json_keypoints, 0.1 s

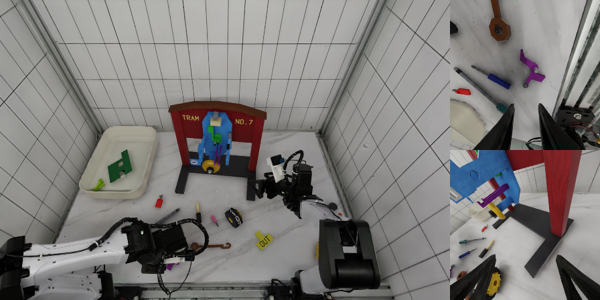R 370 -196 126, 61 68 -40, 59 -73 -35, 92. L 110 147 68, 20 6 -98, -98 2 -20, 37. Camera -120 -62 880, 64 0 -76, 0 -100 0
{"right": {"points": [296.6, -277.7, 174.3, 337.1, -154.9, 145.8, 402.8, -236.7, 106.8]}, "left": {"points": [86.2, 139.2, 185.8, 82.1, 147.3, 62.8, 137.6, 146.1, 73.9]}}

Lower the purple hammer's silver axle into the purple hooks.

{"right": {"points": [296.4, -277.5, 174.2, 336.9, -154.6, 145.7, 402.7, -236.5, 106.6]}, "left": {"points": [88.3, 138.6, 169.8, 88.5, 146.6, 47.5, 137.4, 145.4, 57.7]}}
